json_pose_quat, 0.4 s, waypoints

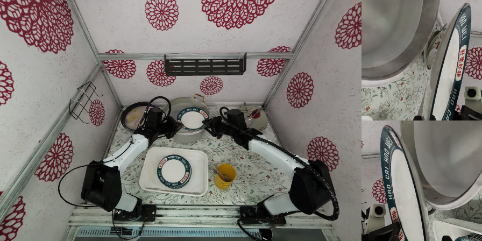R 374 -46 232, 55 70 -45, -28 -35 -89, 34. L 375 87 226, 53 -71 -46, 29 -36 89, 5. Camera -122 61 857, 64 3 -76, 2 -100 -2
{"right": {"position": [0.374, -0.046, 0.232], "rotation": [0.496, -0.804, 0.279, -0.172], "gripper": 0.034}, "left": {"position": [0.375, 0.087, 0.226], "rotation": [0.494, 0.809, 0.277, 0.157], "gripper": 0.005}}

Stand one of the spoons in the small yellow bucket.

{"right": {"position": [0.342, -0.097, 0.212], "rotation": [0.434, -0.839, 0.298, -0.138]}, "left": {"position": [0.378, 0.083, 0.256], "rotation": [0.526, 0.792, 0.247, 0.188], "gripper": 0.000}}
